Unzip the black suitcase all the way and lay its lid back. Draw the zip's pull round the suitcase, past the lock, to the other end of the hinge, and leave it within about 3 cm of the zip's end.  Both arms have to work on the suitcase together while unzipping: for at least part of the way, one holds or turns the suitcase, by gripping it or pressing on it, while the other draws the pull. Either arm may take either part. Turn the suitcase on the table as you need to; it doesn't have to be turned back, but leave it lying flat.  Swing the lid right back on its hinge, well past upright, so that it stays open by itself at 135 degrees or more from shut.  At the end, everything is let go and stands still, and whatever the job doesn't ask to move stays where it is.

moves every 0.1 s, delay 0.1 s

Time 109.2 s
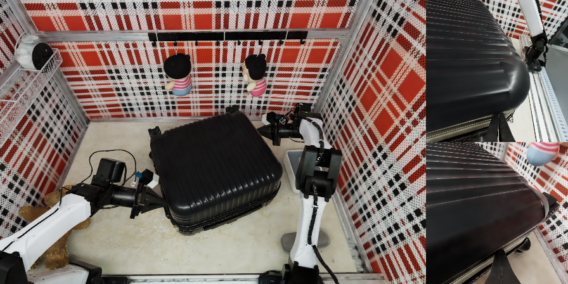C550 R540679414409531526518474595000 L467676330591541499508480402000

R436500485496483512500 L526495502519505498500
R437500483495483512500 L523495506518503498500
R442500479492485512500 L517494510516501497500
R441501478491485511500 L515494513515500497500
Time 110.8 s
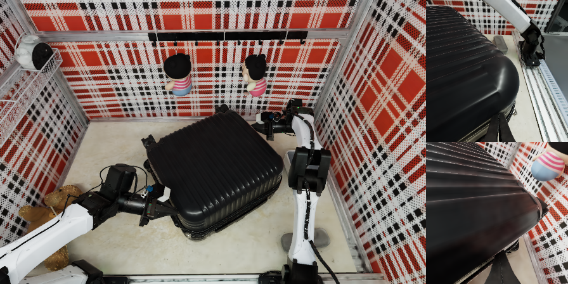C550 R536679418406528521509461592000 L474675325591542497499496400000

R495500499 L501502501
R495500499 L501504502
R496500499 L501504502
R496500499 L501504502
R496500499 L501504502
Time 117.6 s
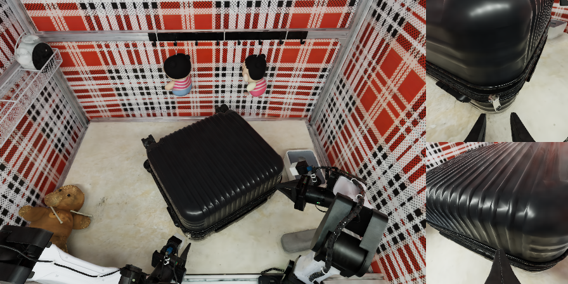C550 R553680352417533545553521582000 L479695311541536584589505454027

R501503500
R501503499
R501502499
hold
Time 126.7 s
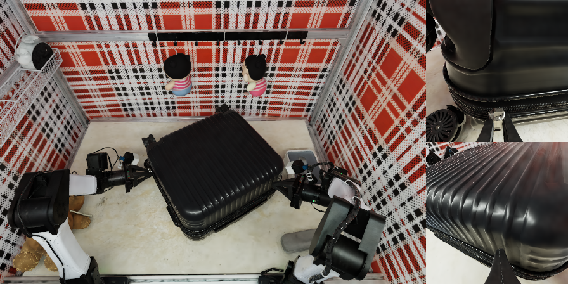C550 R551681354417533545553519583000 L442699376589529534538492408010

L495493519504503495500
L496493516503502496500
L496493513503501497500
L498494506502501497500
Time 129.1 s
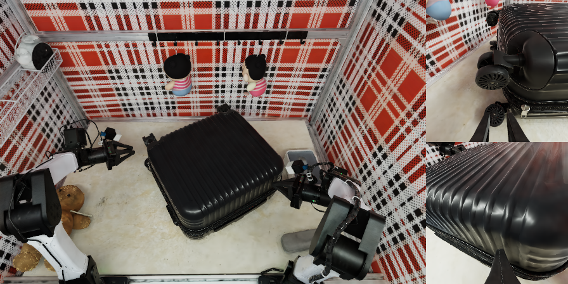C550 R551681354417533545553519583000 L425676393581536547550500413019

L516465517481497497500
L525482517478500496500
L533501516475502495500
L536514514473502495500
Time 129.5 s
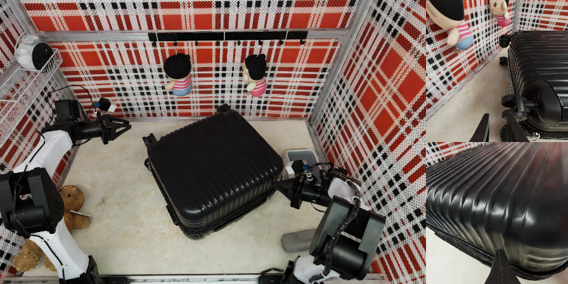C550 R551681354417533545553519583000 L428657404581535547551496414019

L526521503476501497500
L528524503475501498500
L532527505474502499500
L536529508473502499500
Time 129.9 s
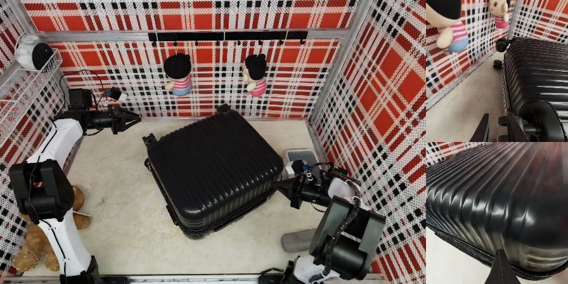C550 R551681354417533545553519583000 L436656410584537541549482415019

L540542502470503500500
L538550495467503501500
L530548492470503502500
L526548487473503504500
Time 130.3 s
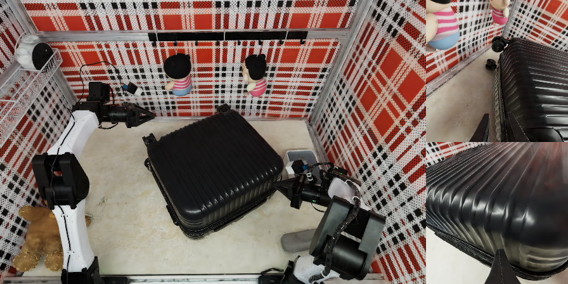C550 R551681354417533545553519583000 L446661414586541531546467417019

L523546483475504504500
L521542482478504505500
L519539483480504504500
L516536482482504504500
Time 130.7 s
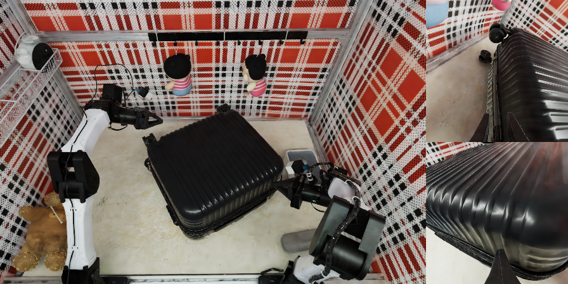C550 R551681354417533545553519583000 L452670414586546522544454423019

L514533482484504504500
L512530482485504504500
L512529482486504504500
L512528482487504505500
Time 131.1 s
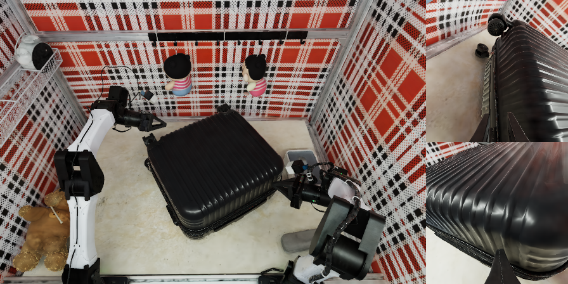C550 R551681354417533545553519583000 L454673414586547518543449425019

L513529482487504505500
L512529482487504504500
L510527483488504504500
L508525483489503504500
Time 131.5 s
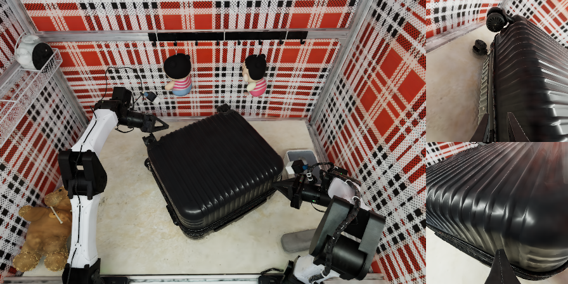C550 R551681354417533545553519583000 L456675413586548515542447427019

L507522484490503504500
L506520484491503504500
L506520484491503504500
L507520484491503503500
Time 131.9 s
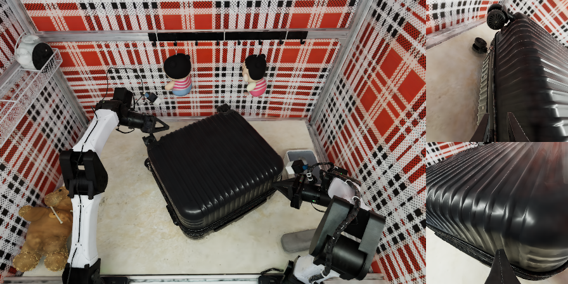C550 R551681354417533545553519583000 L456676412586549514543446427019

L506519486492503503500
L504517489493502502500
L501514491494501502500
L501511492494501501500
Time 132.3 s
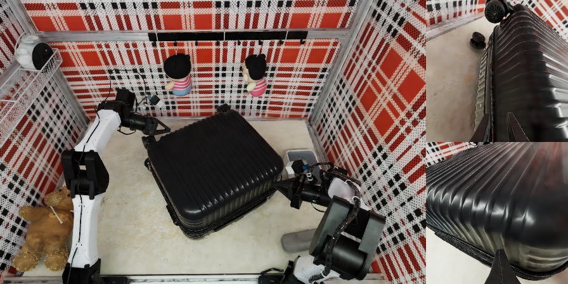C550 R551681354417533545553519583000 L457679411585552511543446428019

L502507494495500500500
L502505495496500500500
L502505495496500500500
L502505495496500500500
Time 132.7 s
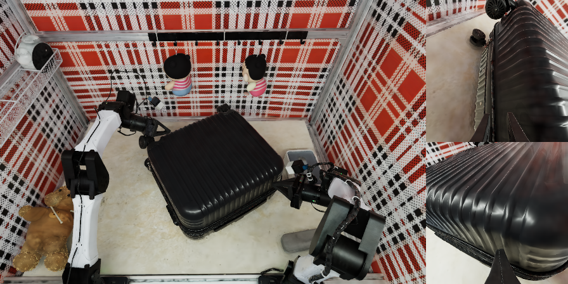C550 R551681354417533545553519583000 L457679410585552511543445428019

L502504496497500500500
L502503496497500500500
L501503496
L501502496
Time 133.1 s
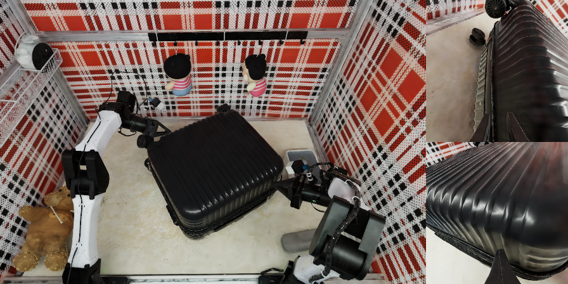C550 R551681354417533545553519583000 L458680410585552510542445428019

L501502496
L500502496
L500503496
R500499500 L506502491496501500481
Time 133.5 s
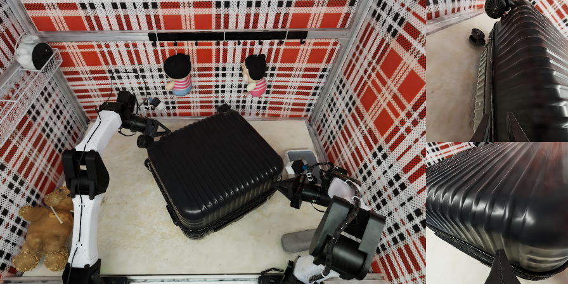C550 R551681354417533545553519583000 L458680410585551510542444428019

R498498501501500500500 L512503486495502500481
R497497502502500500500 L516503483494503500495
R496497504503500500500 L518503479492503500500
R496496505505500499500 L522503474490505500500
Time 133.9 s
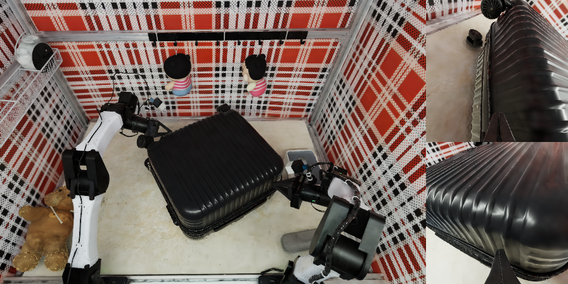C550 R551681354417533545553520582000 L461680409586550509540445427000

R495495506506500499500 L524502471489505500500
R494494507508499500500 L523502471487505499500
R494493509509499500500 L526501466485507498500
R495493513511498500500 L526501461481509496500
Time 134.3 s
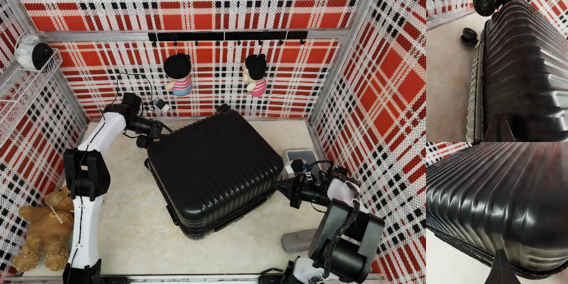C550 R551681354418535546555521581000 L463680407586550508539445426000

R496492518513497499500 L527501457478510495500
R499492523515496498500 L525501455475510493500
R502492528516496497500 L523500454473509490500
R504492533516496496500 L521500452471509488500
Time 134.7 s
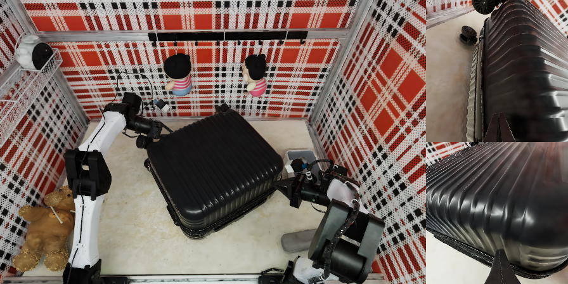C550 R552681355418534546555521581000 L462680407586551506539443427000

R507491535517496495500 L520499452470508487500
R507492541518495495500 L519499450472509486500
R508491539518495495500 L520499450476509486500
R509491543518495495500 L521499450479510486500
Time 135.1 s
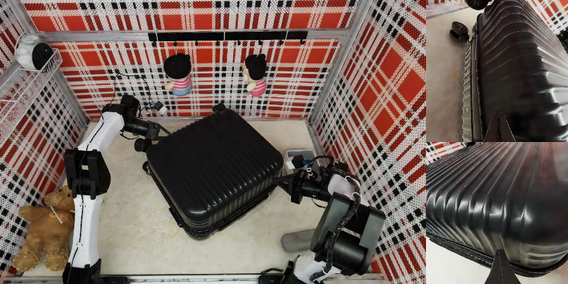C550 R553681358418535546554521581000 L460681404590544501532436430000

R506490551521494494500 L521497451482510488500
R508490556522494494500 L521495452488510491500
R503490546521494495500 L523493454495511493500
R497491537517494497500 L523490457501511495500
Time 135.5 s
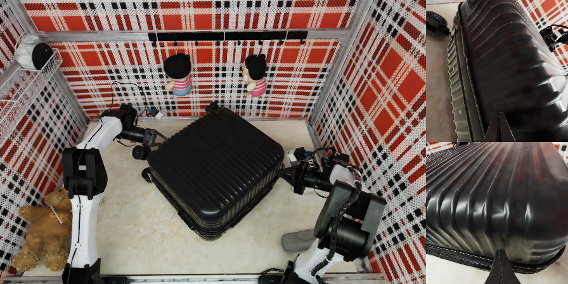C550 R558681369420536547554512583000 L459683397594535496523429434000

R494491533514494499500 L526487457506512496500
R493491531512494500500 L523484456512513495500
R491490531511493501500 L524483460512512496500
R490490536511494501500 L524483464513512496500
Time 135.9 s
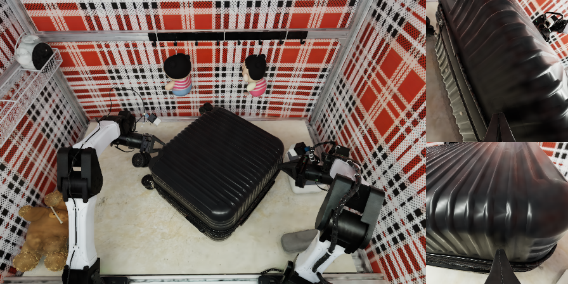C550 R560681376420537547553507584000 L458684392594534494519435427000

R489490531511494502500 L524482465514511496500
R484490538512492502500 L523481467515511496500
R485490544512493502500 L524481466515511496500
R483491537512493502500 L525481468515511496500
